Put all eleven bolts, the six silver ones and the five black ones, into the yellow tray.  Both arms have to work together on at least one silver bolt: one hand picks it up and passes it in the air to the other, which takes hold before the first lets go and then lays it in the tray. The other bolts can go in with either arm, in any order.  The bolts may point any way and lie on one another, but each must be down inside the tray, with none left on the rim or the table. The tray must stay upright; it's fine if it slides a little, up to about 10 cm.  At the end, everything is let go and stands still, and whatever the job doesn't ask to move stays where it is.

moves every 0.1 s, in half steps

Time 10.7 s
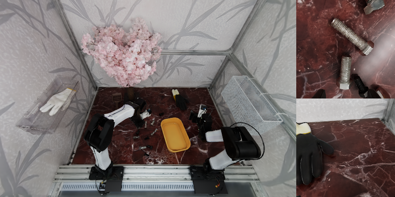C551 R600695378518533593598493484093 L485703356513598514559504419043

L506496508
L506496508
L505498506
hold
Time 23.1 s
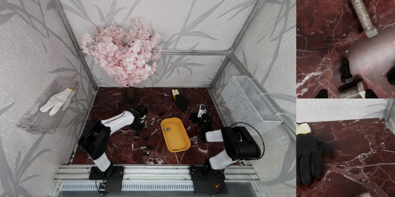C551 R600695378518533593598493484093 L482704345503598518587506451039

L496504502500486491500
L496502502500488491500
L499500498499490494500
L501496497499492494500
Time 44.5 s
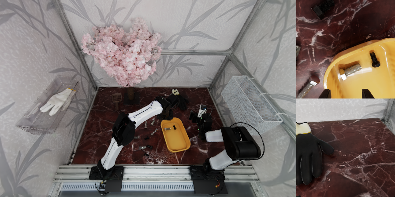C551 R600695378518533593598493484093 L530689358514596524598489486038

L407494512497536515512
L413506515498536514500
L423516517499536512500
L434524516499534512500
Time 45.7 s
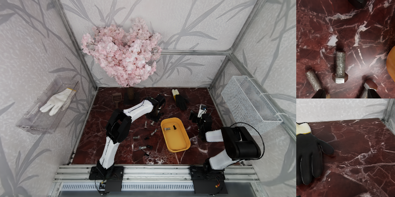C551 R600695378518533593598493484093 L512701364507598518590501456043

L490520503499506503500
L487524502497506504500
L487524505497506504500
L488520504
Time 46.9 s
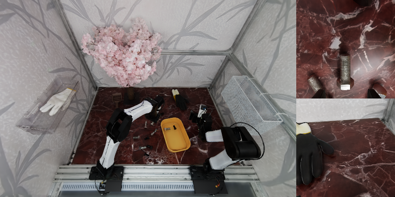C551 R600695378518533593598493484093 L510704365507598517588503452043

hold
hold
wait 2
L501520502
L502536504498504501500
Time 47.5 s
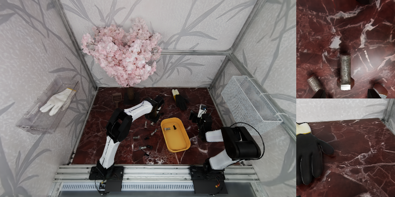C551 R600695378518533593598493484093 L510705364506598517587503451043

L502544504
L504544507
L505534511
L509524513
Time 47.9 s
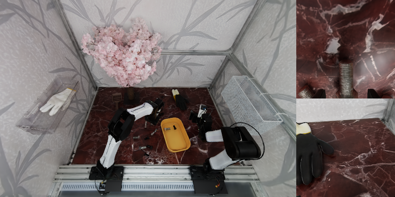C551 R600695378518533593598493484093 L509712364505599515587503450043

L509520513505502497500
L507518510
L505516509
L506514508
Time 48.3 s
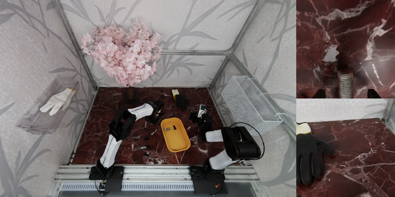C551 R600695378518533593598493484093 L510715365506599516586503449044

L507512510
L507510510
L507506510
L506502508
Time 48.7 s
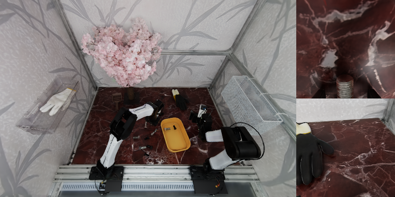C551 R600695378518533593598493484093 L510717365505599515586503449044

L507498510
L507494510
L507494510
L507494510
L507494510
L506494508
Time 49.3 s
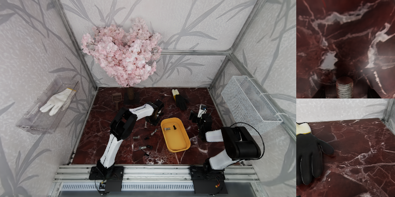C551 R600695378518533593598493484093 L511717366506599516586503449044

L505496506
L504496503
L501498502499498498486
L501498502499500498486
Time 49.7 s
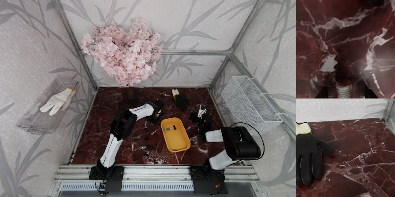C551 R600695378518533593598493484093 L511717366506598517586503449034

L500500500500500500492
hold
hold
hold
L499502498500500500470
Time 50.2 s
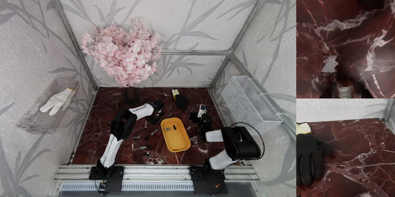C551 R600695378518533593598493484093 L511717367507598517586503449023

L499502498500500500470
L499502498500500500486
L499502498500500500486
L499502498500500500486
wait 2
L498502496
L498502496
L498502496
L498502496
L498502496
L498502496
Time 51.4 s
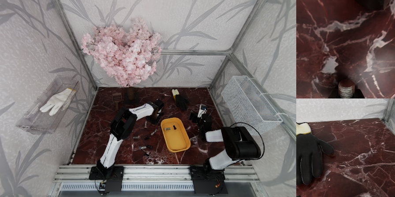C551 R600695378518533593598493484093 L511717367507598517586503449015

hold
L498502496
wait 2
L498502496
L498466496498502501490
L498428496498506501490
L503384496498518501490
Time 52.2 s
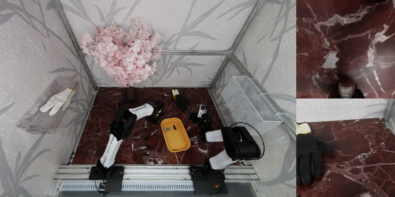C551 R600695378518533593598493484093 L510715365505599515586504448015

L512342501503528496490
L515358508508524494490
L522356486507530492490
L526356464503534496490
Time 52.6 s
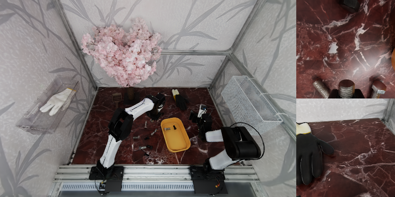C551 R600695378518533593598493484093 L512700367507599515579504439015

L544386446503536496490
L559412431504536494490
L562448419502534495490
L563462421502530495490
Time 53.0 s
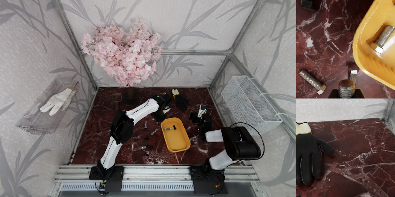C551 R600695378518533593598493484093 L521693357508599512568503426015

L560464429504528494490
L562460432505526493490
L543458457506518490490
L545460457506518490490
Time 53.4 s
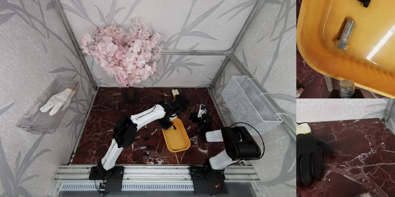C551 R600695378518533593598493484093 L529693346509599510557503418015

L550462454506520490490
L559464445506524490490
L567476438506528490490
L573488436506530490490
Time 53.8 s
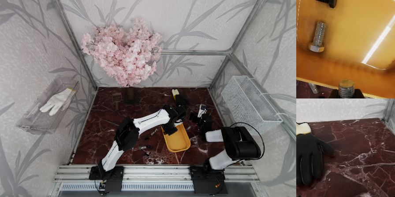C551 R600695378518533593598493484093 L536693337510599509548503412015

L567498447503528489490
L553528468504526491490
L541552483503526492490
L532566492503524492490
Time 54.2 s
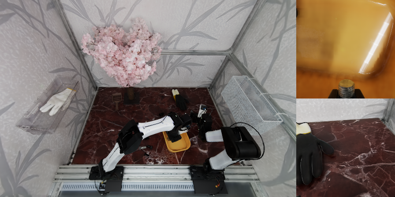C551 R600695378518533593598493484093 L541700329512599507535503406015

L529548499503520492490
L533536503503518489490
L532524506504516487490
L530524507503514487490
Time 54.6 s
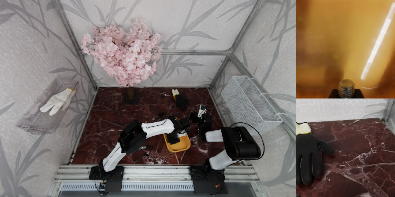C551 R600695378518533593598493484093 L542708329512599507529503404015

L524524503502514490490
L524520503502512490490
L524512503502510490490
L524508503503510492490
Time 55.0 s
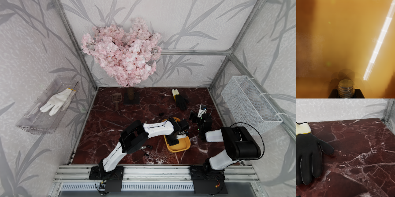C551 R600695378518533593598493484093 L543713329513599506524503403015

L524506503503508492490
L521508502501506493490
L517510502501506493490
L517506502501504493490
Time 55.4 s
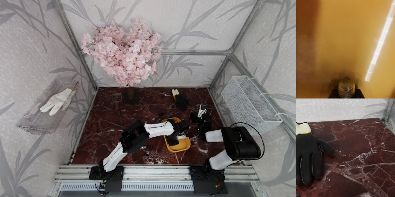C551 R600695378518533593598493484093 L543716330514599506523503403015

L517500502501504493490
L519496502501504493490
L519494502500504496490
L518494500500504496490
L516494501
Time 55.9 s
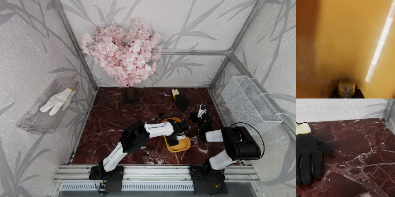C551 R600695378518533593598493484093 L543716330515599506522503402015

L517494502
L515496503
L511496503
L505494502
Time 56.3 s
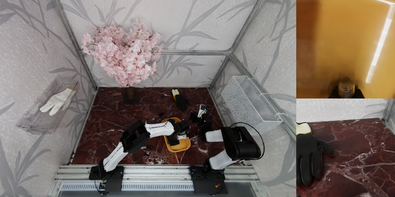C551 R600695378518533593598493484093 L545716330516599506521502402015

L503496501
L503496501
L503496501
L501496502
L501496502
L501496502
L501496502
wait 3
L500462500500498500514
L497426499500498500512
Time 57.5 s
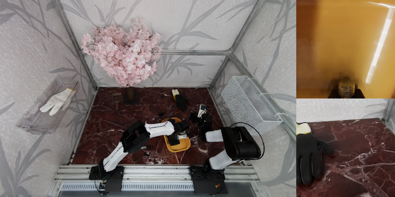C551 R600695378518533593598493484093 L546714330516598506521502402021

L481392503500494500510
L460372500500492500500
L428384496499492503500
L411400503498490501500
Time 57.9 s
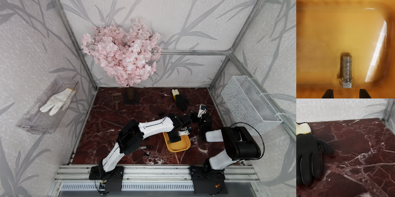C551 R600695378518533593598493484093 L544698330519598507522503402027

L403426507499490503500
L391460507496490506500
L392480504496492506500
L394488503498494505500
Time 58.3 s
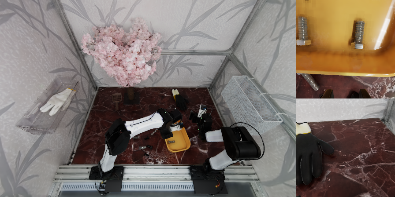C551 R600695378518533593598493484093 L528692332517598508528503404027

L399490505498496501516
L403492507500496500516
L405498508501496497509
L410510508
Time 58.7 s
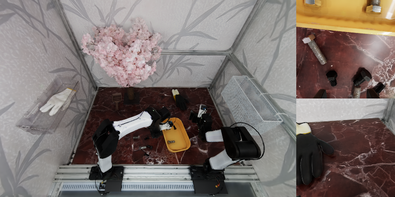C551 R600695378518533593598493484093 L513692334515599507531502405042

L413520506503496496500
L422524506
L446518505
L467522506502500495500
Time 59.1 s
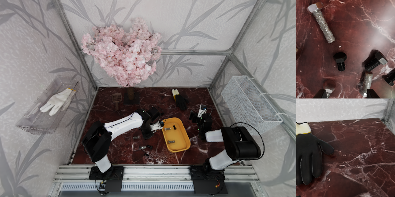C551 R600695378518533593598493484093 L501695335514599507534502406042

L479528504
L479532499
L481528498503498496500
L485522501
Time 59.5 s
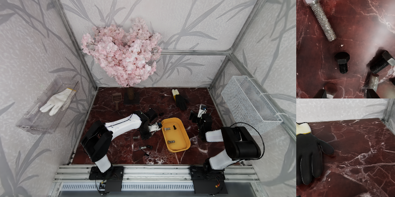C551 R600695378518533593598493484093 L499701335515599507533502406042

L487516502
L486514503
L485512501
L483514498501496497500
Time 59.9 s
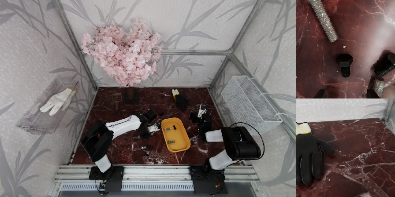C551 R600695378518533593598493484093 L498704335515598508534502406042

L485512497
L487508496
L489502497
L489500497
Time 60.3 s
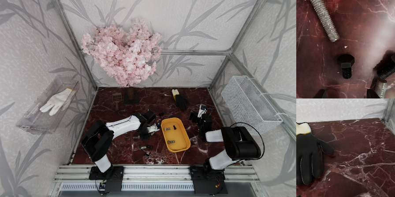C551 R600695378518533593598493484093 L497705336516598508534502406042

L488500495
L488500495
L490500494
L496498497
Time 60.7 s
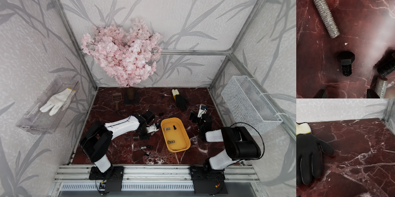C551 R600695378518533593598493484093 L496705335516598508535502406042

hold
hold
hold
L502520499500498500500
L504536498500496500500
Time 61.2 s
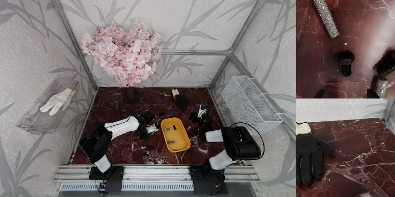C551 R600695378518533593598493484093 L496706335517598509535502406042

L504542498500494500500
L507544501
L511542503
L510542502
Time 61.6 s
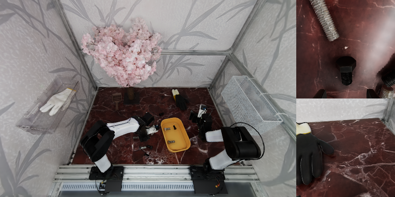C551 R600695378518533593598493484093 L496710335518598510537503407042

L509538500
L506534499
L506530499
L506530499
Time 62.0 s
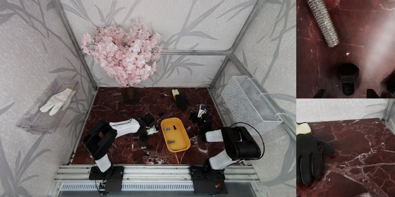C551 R600695378518533593598493484093 L497713336518598510537503407042

L506528499496498506500
L504526500496498506500
L504522500496498506500
L507514501
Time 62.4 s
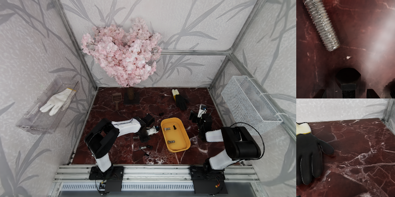C551 R600695378518533593598493484093 L497715336517598509537502407042

L507512501
L507510501
L507510501
L507510501
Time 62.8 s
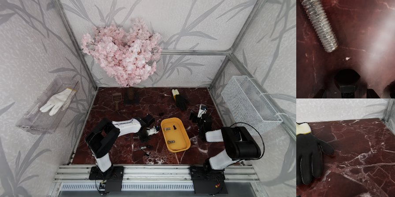C551 R600695378518533593598493484093 L497716335516598508538502407042

L505508502
L503502505
L501498506
L500498504
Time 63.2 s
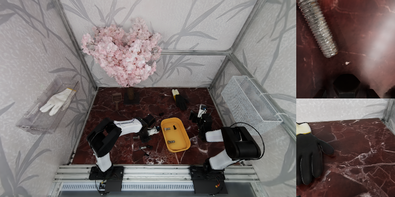C551 R600695378518533593598493484093 L498717336516598509538502408042

L498500501502500499486
L500502500500500500486
L499502498500500500492
L496502497
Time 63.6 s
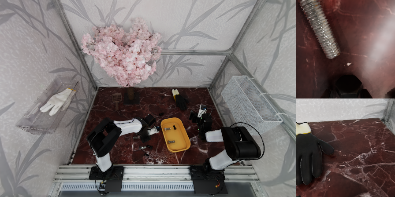C551 R600695378518533593598493484093 L498717336516598509538503408029

L496502497
L496502497
L498502496500500500472
L498502496500500500472
L496502497500500500488
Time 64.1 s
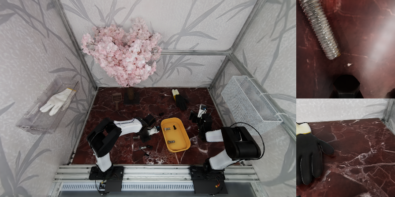C551 R600695378518533593598493484093 L498717336516598510538503408013

L496502497498500501488
L496502497498500501488
L498502496
L498502496
L498502496
L496502497
L496502497
L498502496
L498502496
L498502496
L498502496
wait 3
L499464498
L502424499500502500490
L530388505500506500490
L564358519504508495490
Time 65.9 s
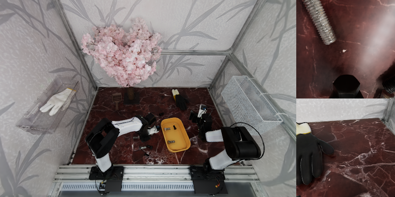C551 R600695378518533593598493484093 L499709335513599506537501407013

L588372527507510492490
L583406518503508496490
L572444508497506504490
L544474502494502505490
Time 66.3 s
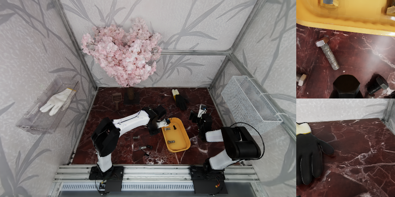C551 R600695378518533593598493484093 L513696340518598509531503405013

L551474507497502504490
L564466514500502500490
L589460524501504497490
L570468518503504496490
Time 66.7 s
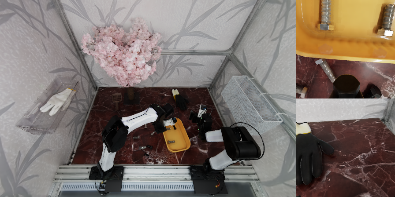C551 R600695378518533593598493484093 L524693342517598507529502404013

L565484514
L563498513500504500490
L583504521
L580528520504506498490
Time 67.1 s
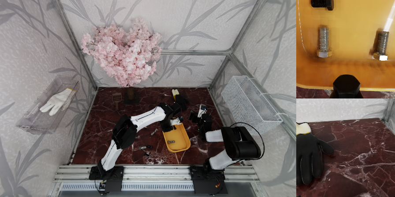C551 R600695378518533593598493484093 L534695344516599506526501404013

L565544514503506496490
L548554511504506498490
L540536517506504495490
L538528521509504491490
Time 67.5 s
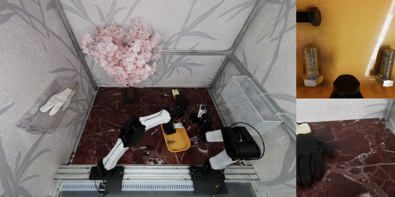C551 R600695378518533593598493484093 L538706343512599503524500403013

L533520521508504489490
L530522518508504489490
L522530511506504495490
L518532509504504495490
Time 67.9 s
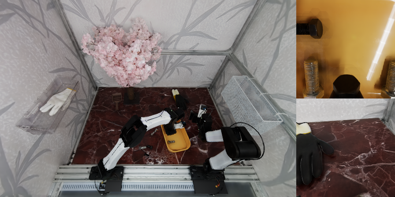C551 R600695378518533593598493484093 L540710344514599504524501403013

L519524511504506495490
L519518511506506495490
L519512511506506495490
L516514510504506495490
